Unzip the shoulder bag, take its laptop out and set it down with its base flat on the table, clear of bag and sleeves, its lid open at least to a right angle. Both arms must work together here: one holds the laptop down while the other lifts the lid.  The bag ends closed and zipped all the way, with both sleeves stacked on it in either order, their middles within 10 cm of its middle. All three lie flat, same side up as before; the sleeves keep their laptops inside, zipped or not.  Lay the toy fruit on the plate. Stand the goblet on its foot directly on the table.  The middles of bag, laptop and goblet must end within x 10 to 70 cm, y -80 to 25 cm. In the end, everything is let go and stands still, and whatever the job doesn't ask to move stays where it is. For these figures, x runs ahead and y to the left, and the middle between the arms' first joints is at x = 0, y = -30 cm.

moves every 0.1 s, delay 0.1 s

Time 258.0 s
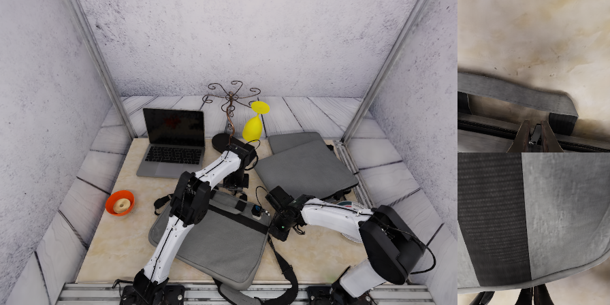C548 R544716338482598510547499589000 L509715379499600502600501493010

R479491528507495508500 L507497493499503499491
R479491527507495508500 L507497493499503499491
R480491526507496508500 L507497493499503499491
R480491526507496507500 L507497493499503499491
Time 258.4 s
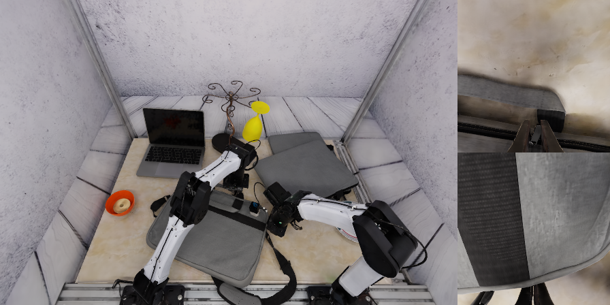C548 R542716341481598510544499590000 L509715378499600502600501492010

R481491524507496507500 L506497494
R483492522507497507500 L504497496
R484492520507498507500 L502497497
R486492519506498507500 L500497498
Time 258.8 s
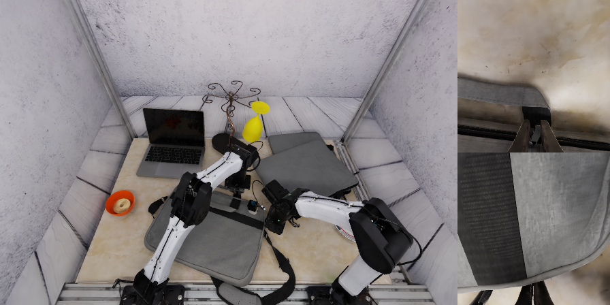C548 R541715343481598510542499591000 L511715377499600502599501489010

R486493519506498507500 L499497499
R486493518506498507500 L499497499
R487494516506499506500 L499498499
R489494513506499505500 L499498499
